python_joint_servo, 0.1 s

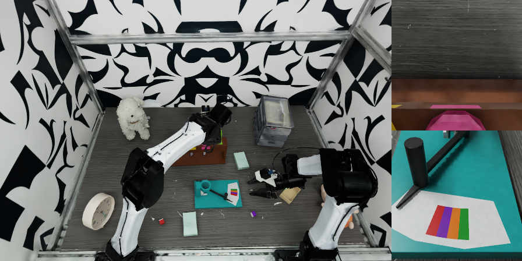R joints -2 110 45 -31 -65 -96, 259 -163 40, -2 91 -42, 100 2 0, 45. L joints -39 122 112 -53 -20 -38, 429 19 157, 52 1 -85, 4 -100 1, 52. Camera -124 68 889, 63 -1 -78, -1 -100 0
right.servo_j([-0.036, 1.928, 0.789, -0.550, -1.141, -1.683])
right.gripper.move(0.045)
left.servo_j([-0.689, 2.135, 1.951, -0.917, -0.350, -0.661])
left.gripper.move(0.052)

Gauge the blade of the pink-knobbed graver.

right.gripper.move(0.046)
left.servo_j([-0.679, 2.179, 1.967, -0.915, -0.344, -0.653])
left.gripper.move(0.053)
